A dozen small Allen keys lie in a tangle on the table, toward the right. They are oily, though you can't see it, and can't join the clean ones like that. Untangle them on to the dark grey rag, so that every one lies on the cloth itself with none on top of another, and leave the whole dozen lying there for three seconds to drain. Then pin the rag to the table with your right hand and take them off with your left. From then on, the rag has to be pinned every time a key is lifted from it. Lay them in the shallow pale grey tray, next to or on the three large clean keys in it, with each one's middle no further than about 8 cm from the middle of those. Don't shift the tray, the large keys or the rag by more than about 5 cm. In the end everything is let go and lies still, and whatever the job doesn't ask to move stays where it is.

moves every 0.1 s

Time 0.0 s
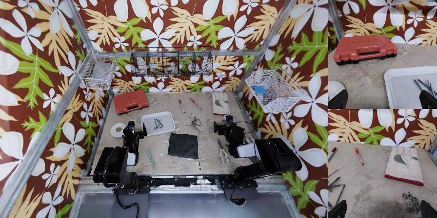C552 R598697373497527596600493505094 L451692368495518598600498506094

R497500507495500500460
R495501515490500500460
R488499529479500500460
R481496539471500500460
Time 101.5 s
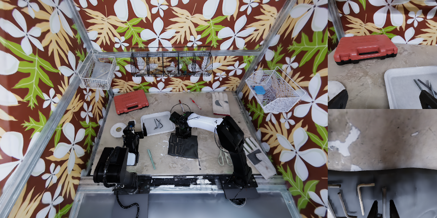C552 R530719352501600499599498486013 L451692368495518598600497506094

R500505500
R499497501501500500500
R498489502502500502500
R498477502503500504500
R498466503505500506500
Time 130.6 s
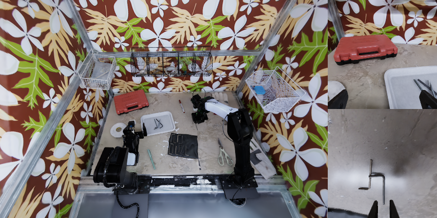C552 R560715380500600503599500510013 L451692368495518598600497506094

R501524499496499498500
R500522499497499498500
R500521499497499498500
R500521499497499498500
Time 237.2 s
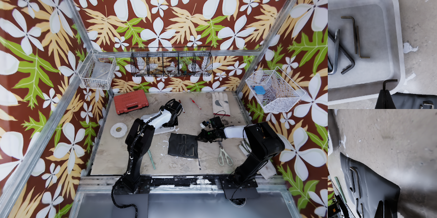C552 R554721351431572511571570492000 L507710377503597526600496504002

R510522494495501491500 L465502541498500502499
R510522494495501491500 L470507532497501502499
R510522493495501491500 L481507518497502502499
R510521494495501491500 L489504509497502501499
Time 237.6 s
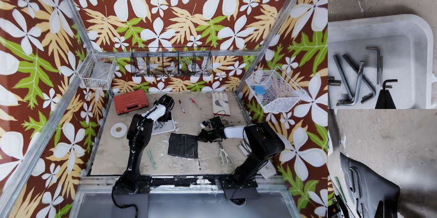C552 R554721351431572511571570492000 L497715387500598522600498507002

R510522494495501491500 L496497503
R510522494495501491500 L498492503
R510521493495501491500 L500490503
R510522493495501491500 L500490503
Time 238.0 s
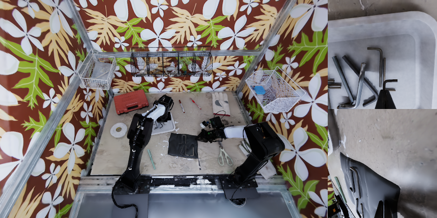C552 R554721351431572511571570492000 L497717387500598520600499507002

R510522494495501491500 L500490503
R510521494495501491500 L499490503
R510521494495501491500 L499491503
R510521494495501491500 L500493501
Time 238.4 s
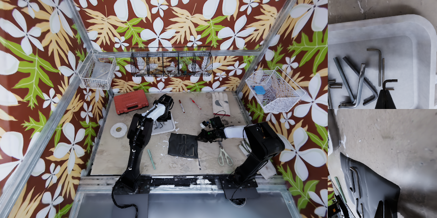C552 R554721351431572511571570492000 L497715388500598521600499506002

R510521494495501491500 L500495501
R510521494495501491500 L499496501
R510522493495501491500 L500495501
R510522494495501491500 L500495501
R510521494495501491500 L500496501
R510521494495501491500 L500496501
R510521494495501491500 L500496501
R510521494495501491500 L500496501
R510521493495501491500 L500496501
R510522493495501491500 L500496501
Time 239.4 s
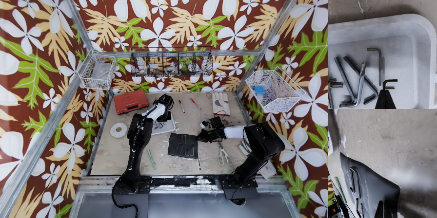C552 R554721351431572511571570492000 L497715387500598521600499505002

R510522494495501491500 L500497501
R510521494495501491500 L500498501
R510521494495501491500
R510521494495501491500
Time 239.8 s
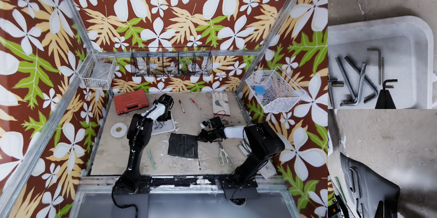C552 R554721351431572511571570492000 L497714388500598521600498505002

R510521494495501491500
R510521494495501491500 L500506500500500501499
R510521494495501491500 L500512499499500501499
R510522493495501491500 L500519499497500502499
R510521494495501491500 L499526498496500502499
R510521494495501491500 L499529497495500503499
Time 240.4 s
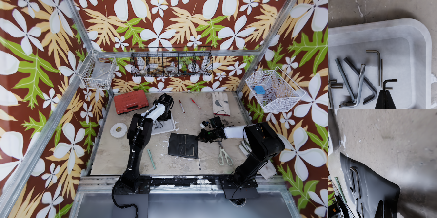C552 R554721351431572511571570492000 L497714388501597522600498505002

R510521494495501491500 L499531496494500503499
R510521493495501491500 L498530495494500503514
R510522494495501491500 L499525495495500503508
R510521494495501491500 L499521496496500502505
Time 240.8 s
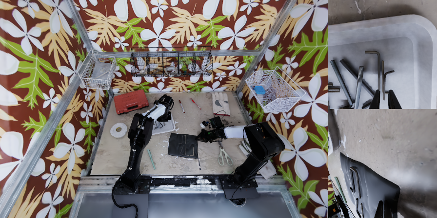C552 R554721351431572511571570492000 L497717388500598521600499505010

R510521494495501491500 L499520496496500502500
R510521494495501491500 L499520496496500502500
R510521494495501491500 L499520496496500502500
R510521494495501491500 L499518496496500502500
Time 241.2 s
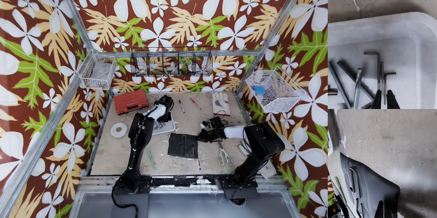C552 R554721351431572511571570492000 L497719388500598520600499505009

R510521494495501491500 L499507497498500501500
R510522493495501491500 L500494498501500500500
R510521493495501491500 L500477500504500499500
R510521493495501491500 L500465501506500498500
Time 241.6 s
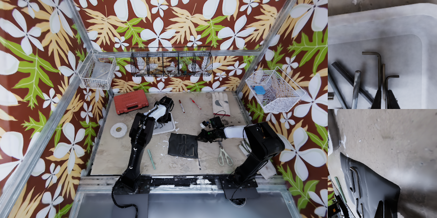C552 R554721351431572511571570492000 L497721387499598518600500505009

R510521494495501491500 L505455498508501497500
R510521494495501491500 L510446494510501496500
R510521494495501491500 L521453484509502496500
R510521494495501491500 L531465473506504497500
